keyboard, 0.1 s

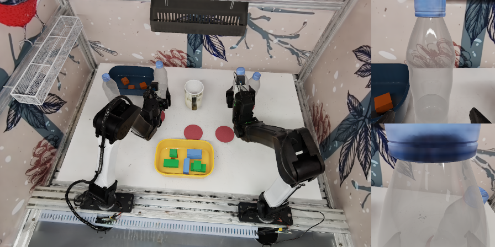R 242 746 641, 18 18 97, 97 -21 -14, 63. L -116 833 706, 8 6 100, 100 0 -8, 72. Camera 946, 1 85 53, 100 -1 0

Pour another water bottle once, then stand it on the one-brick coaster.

R> a12 f3 w7 l1 x40
